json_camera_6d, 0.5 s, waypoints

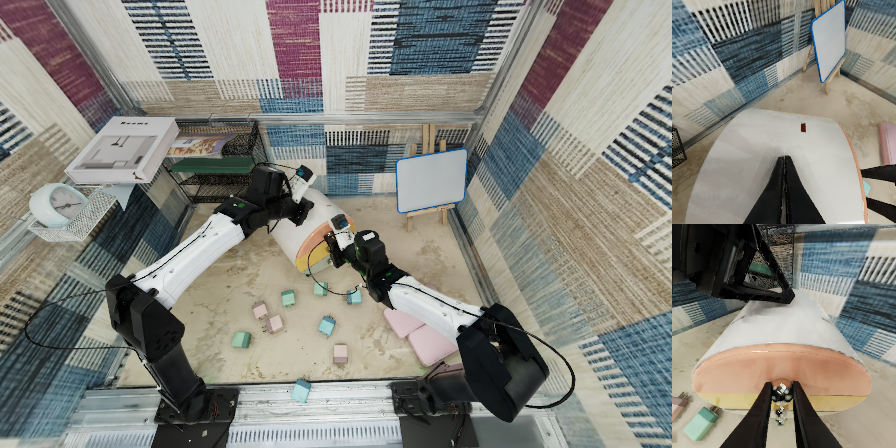R -16 37 726, -60 -42 68, 78 -50 38, 23. L -77 -57 727, 54 -13 83, 75 51 -41, 0. Camera 800, -1 -63 -78
{"right": {"position": [-0.016, 0.037, 0.726], "rotation": [-0.181, -0.761, -0.624, 0.781, -0.497, 0.379], "gripper": 0.023}, "left": {"position": [-0.077, -0.057, 0.727], "rotation": [0.370, -0.849, -0.378, 0.753, 0.512, -0.412], "gripper": 0.000}}

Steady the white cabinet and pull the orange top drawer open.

{"right": {"position": [0.027, 0.094, 0.705], "rotation": [-0.216, -0.784, -0.583, 0.771, -0.503, 0.391], "gripper": 0.013}, "left": {"position": [-0.080, -0.041, 0.741], "rotation": [0.393, -0.865, -0.312, 0.759, 0.497, -0.421], "gripper": 0.000}}
